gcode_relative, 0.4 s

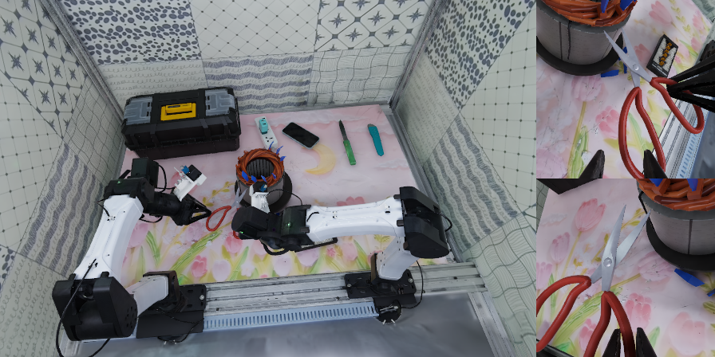R 170 69 166, 59 41 -69, 14 -90 -42, 10. L 195 185 190, 13 -72 -68, -74 -53 42, 29. Camera -192 20 930, 54 -2 -84, -7 -100 -2

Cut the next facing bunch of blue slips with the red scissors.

T1 G91 G1 X0.8 Y0.7 Z-0.4 A0.0 B-0.2 C-0.2 S0.0
T2 G91 G1 X-0.2 Y-0.2 Z1.4 A-0.2 B-0.3 C0.1 S28.7
